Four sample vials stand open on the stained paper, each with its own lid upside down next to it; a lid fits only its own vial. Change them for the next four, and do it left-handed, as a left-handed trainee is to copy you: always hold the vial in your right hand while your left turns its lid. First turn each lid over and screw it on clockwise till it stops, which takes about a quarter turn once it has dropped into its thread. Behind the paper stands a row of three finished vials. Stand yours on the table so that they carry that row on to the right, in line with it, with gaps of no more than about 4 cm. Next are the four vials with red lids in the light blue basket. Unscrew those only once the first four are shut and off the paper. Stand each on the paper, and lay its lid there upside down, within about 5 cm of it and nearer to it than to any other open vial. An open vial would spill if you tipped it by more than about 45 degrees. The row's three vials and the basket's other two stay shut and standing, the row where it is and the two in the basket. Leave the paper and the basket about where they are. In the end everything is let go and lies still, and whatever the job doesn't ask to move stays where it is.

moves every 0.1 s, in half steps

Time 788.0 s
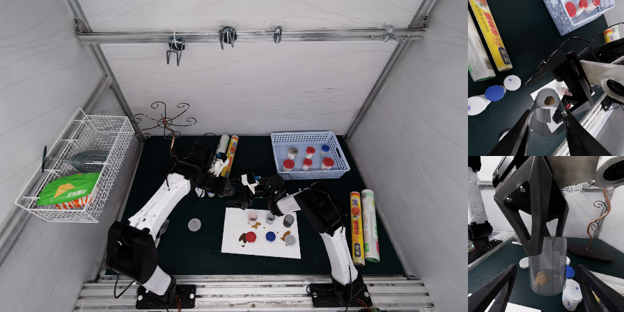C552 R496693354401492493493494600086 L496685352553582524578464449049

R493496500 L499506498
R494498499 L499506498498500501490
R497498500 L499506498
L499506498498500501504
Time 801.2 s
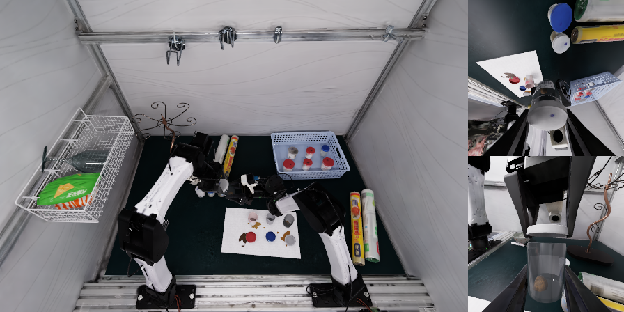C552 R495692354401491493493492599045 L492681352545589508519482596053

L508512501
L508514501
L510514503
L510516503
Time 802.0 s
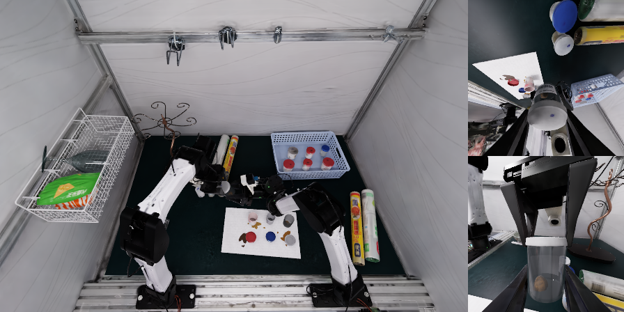C552 R495694354401492493493494600045 L493685353545589508519482597053

R500490500 L510506500
R500490500 L510506500
R499490498 L509504499
R499490498 L509504499
R500490500 L509504499
R499490498 L509504499
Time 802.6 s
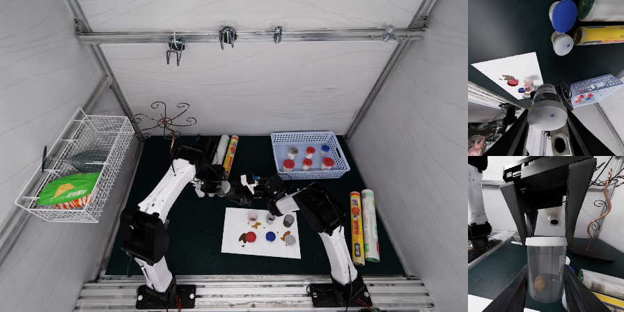C552 R495694354401492493493494600045 L493685353545589508519482597053

R499490498 L507504500
R498490497 L506504498
R498490497 L506504498
R498490497 L506504498
R498492497 L506504498
R498490497 L506504498
R499492498 L506506498
R499492498 L506504498
R499492498 L508506497514532502500
R499492498 L508506497529560506500
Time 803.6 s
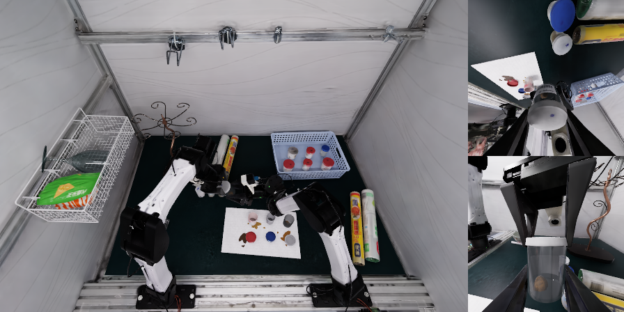C552 R496694354401492493494494600045 L493685353545589508523479595053

R499492498 L508506497542586507500
R499492498 L508506497550600508500
R497492500 L506506498554608510500
R497492500 L508506497554612510500
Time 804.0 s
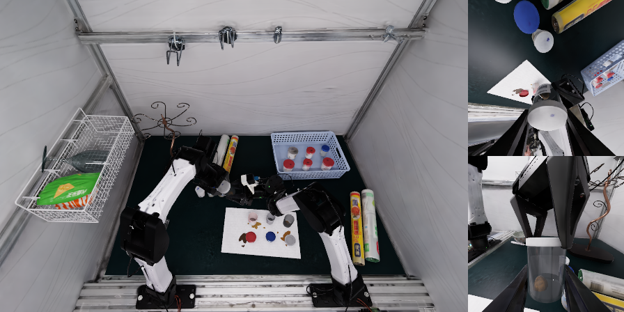C552 R496694354401492493494494600045 L494685353545589509560463571053

R499492498 L506506495557614511500
R498494497 L506506495557614511500
L503508498557612511500
L503508498557612511500
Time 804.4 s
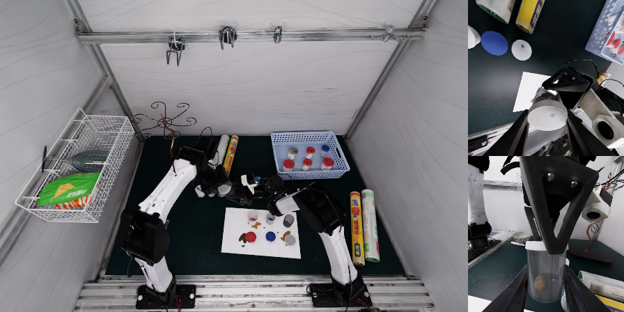C552 R495693354401491493494492600045 L495685353545589508586454520053

L503510498557612511500
L503510498557612511500
L504508499557612511500
L504508499557612511500
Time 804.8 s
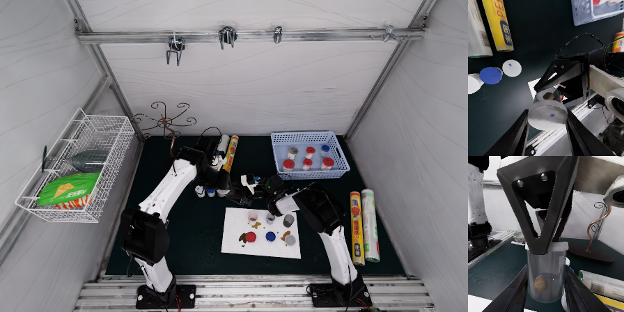C552 R495693354401491493493493600045 L495685352546589508584460464053

R500496503 L503508500557614511500
R500496503 L504510499557614511500
R500496503 L504510499557614511500
R500496503 L503510500557612511500
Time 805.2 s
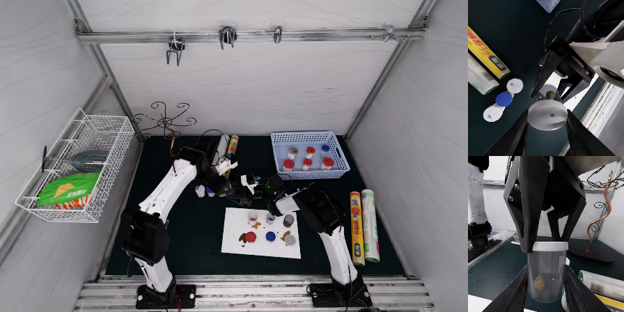C552 R495693354401491493493493599045 L495685352546589508555479419053

R500496503 L504510502557612511500
R500496503 L504510502558614512500
R500496503 L504510502560614511500
L500500500500500500500
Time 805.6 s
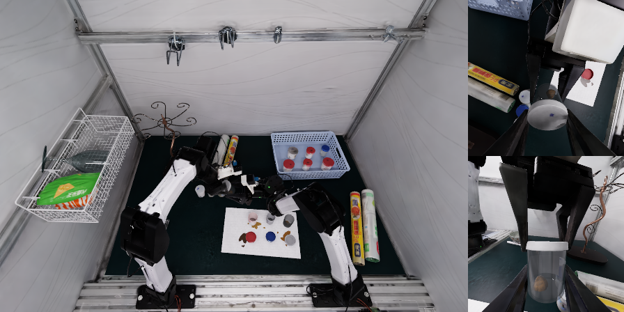C552 R495693355401491496497489599045 L495685353546588509521499402053

R500500493492494499490 L500500500500500500500
R500500490492492499490 L500502497496494501500
L500498503
L501498504
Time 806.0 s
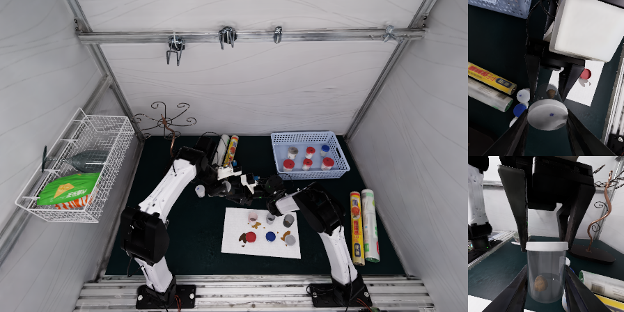C552 R495693354401491492493494600045 L495685352546589508524496403053

L500498507506504501500
L500498507507504500500
R501498502503502500535 L500498507507506500500
R501498502503502500535 L500498507506506501500
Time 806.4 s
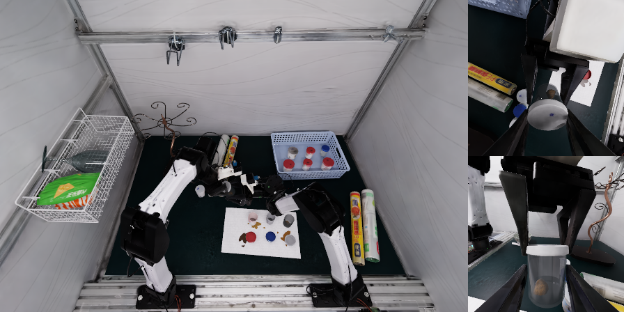C552 R494691353401489491492491599066 L495686352546589508523496403053

R501504502502502499525 L500496507506504501500
R510528507495506494500 L496492505
R511538512491506491500 L495492504
R510538510491506491500 L495492504
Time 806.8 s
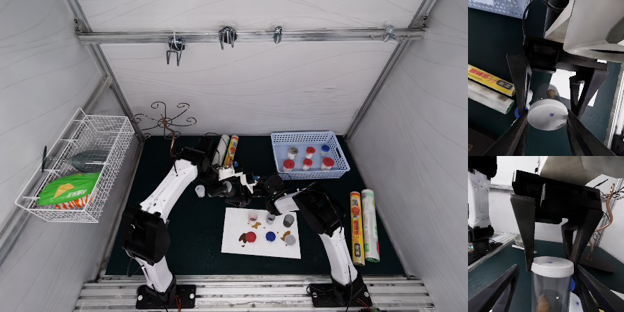C552 R494689352401488490491489599078 L495686352545589508522498402053

R506532508491504491500 L497492502504504499500
R506526508493504493500 L497490502507510500500
R503518508495504496500 L498490501510514500500
R502512506 L498490501510516500500
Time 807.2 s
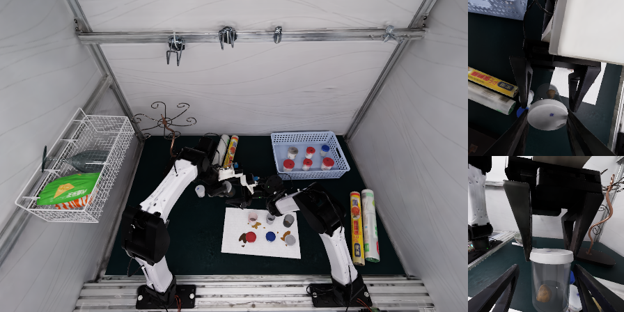C552 R495692353401491492493492599078 L495686352545589508517501401053

R520508503 L498492501510518500500
R537510503 L498490501510518500500
R566508499496504495500 L492490499507514500500
R585496491495506494500 L483490500504508499500
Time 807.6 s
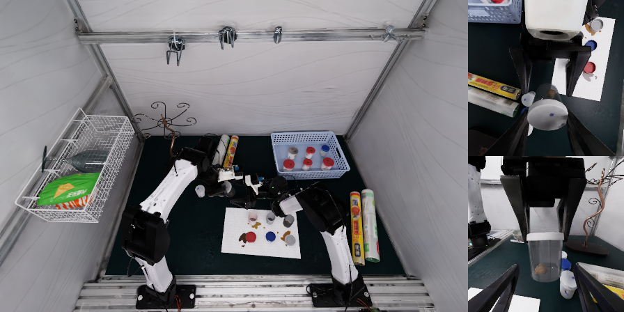C552 R502696355400494497497497600078 L495686352545589508508505400053

R598472472486518481500 L484494509504500505500
R600448460481528470500 L490498517503496510500
R603446451474540457500 L529516543501490529500
R606466456465550448500 L562536569501482546500
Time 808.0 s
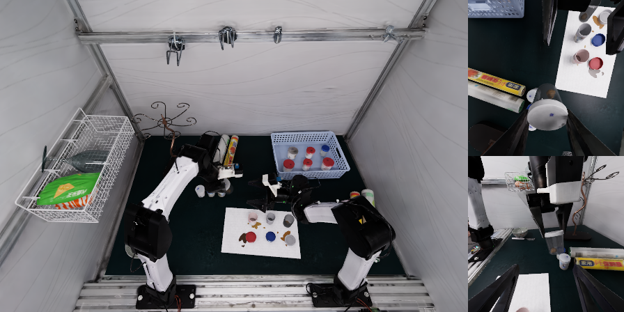C552 R519684348401507514514503599078 L496687357538592511508509401053

R617516453447560437500 L584560575498480556500
R630560451433566430500 L574576565493474559500
R644592443422572423500 L525580541487474551500
R654606434417576419500 L489580523483476544500
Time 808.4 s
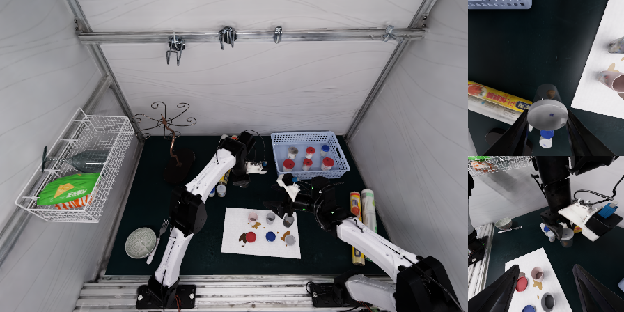C552 R538682341418539541549514586078 L513700370514598512509510401053

R661606426417578419500 L462574498480482534500
R667586424420580420500 L461566494481486526500
R667570424425580423500 L466552490486490518500
R666560423430580427500 L470546492488492511500
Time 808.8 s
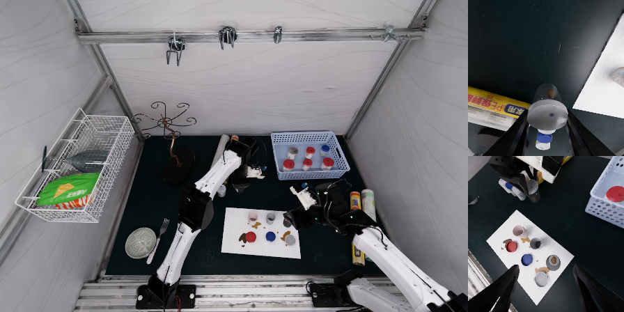C552 R561693332458579544582513555078 L510709370503600506512505401053

R636546432445566441500 L471538494491492509500
R606532446457552454500 L476532498494492505500
R563514467475534471500 L482516503500492503500
R533502484487520485500 L488504504500494500500
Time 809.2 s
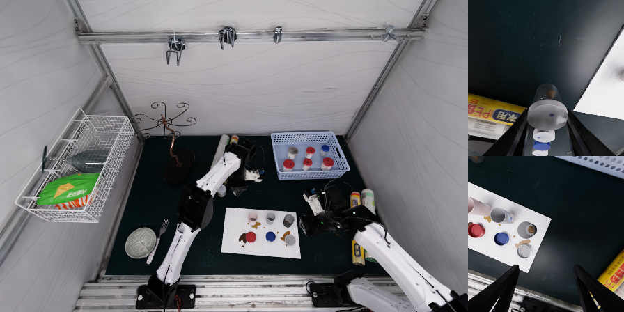C552 R576699324488594532595501533078 L507715369500600502513502401053

R512492496495512496500 L490498503500494500500
R502488503500506500500 L490492503500494500500
R496486508 L488492501500494500500
R494486509 L488492501500494500500
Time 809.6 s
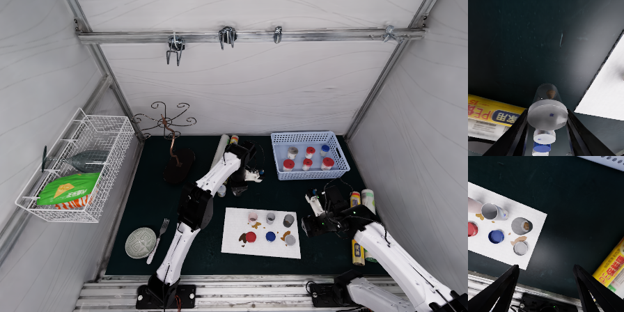C552 R578699323491595530595499530079 L507715369500600502513502401053

R493488507 L490492500
R495494504 L493492497
L498492497
L499492496
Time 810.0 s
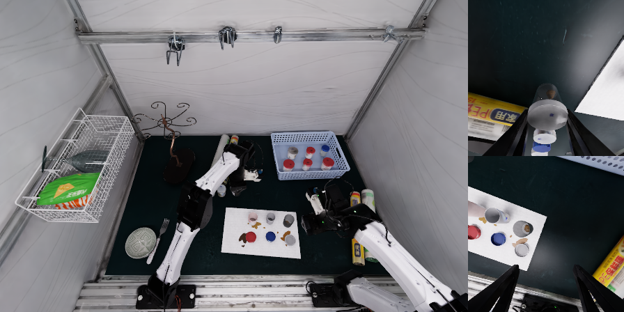C552 R577697324491595531596500529079 L506715369500600502515502401053

L500490497
L500490497
L500490500
L499492498
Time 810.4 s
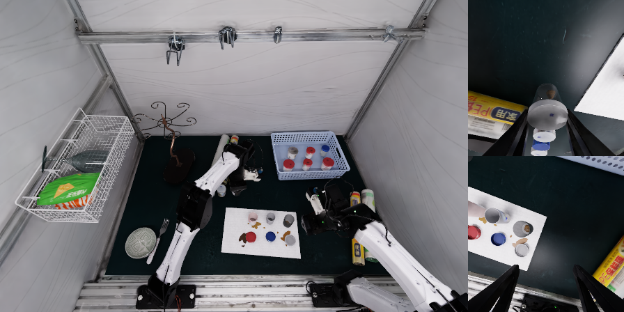C552 R577697324491595531596500529079 L506714369500600502516502401053

L500496497
hold
hold
L499504498
L500504500
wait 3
L500514497497498502500
L499524491494498502500
L500524493494496502500
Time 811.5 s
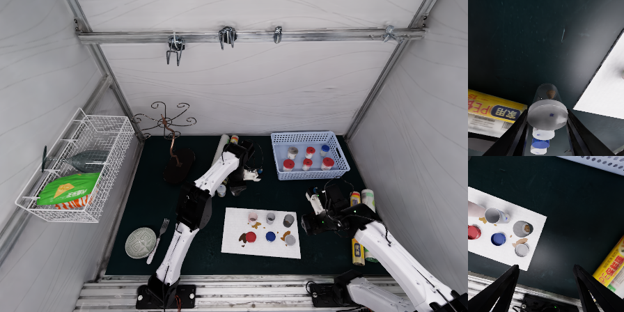C552 R577697324491595531596500529079 L506714369499600501516502401053

L498522494
L502514499497498500533
L503514500497498500533
L504514499497498500520
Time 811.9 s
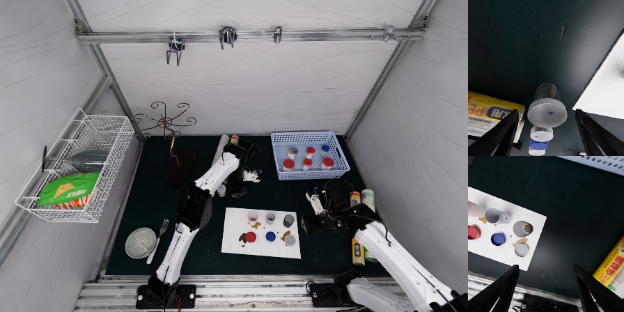C552 R577697324491595531596500529079 L505715368499600501517501401085

L504514499
L503514500
L503514500
R472506498497504502500 L503500500
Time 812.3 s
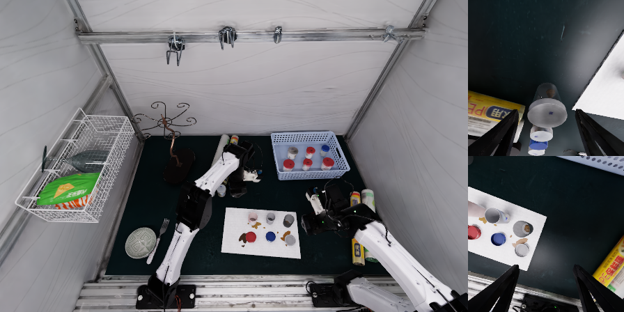C552 R577697324491595531596500529079 L505715368499600501517501402085

R442512495494508502500 L503484498
R403520491490514500500 L502458499502500496500
R382524494490524500500 L500436497505500494500
R374524497492532499500 L494422485510500493500
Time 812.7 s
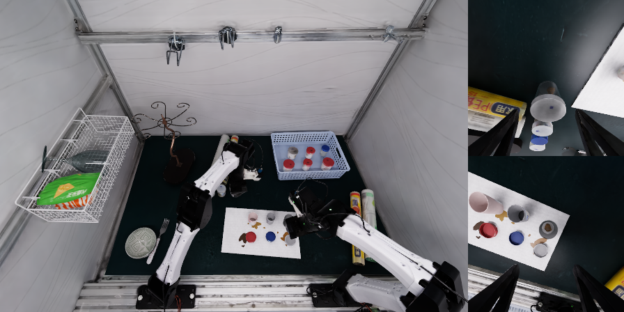C552 R560701320491597523595502530079 L506712368499600501517501402085

R374524499494538499500 L490404475516502488500
R374522499494540499496 L474392457522500482500
R374524499494540499500 L465388451527498476500
R377524497494538499495 L455406454533494457500
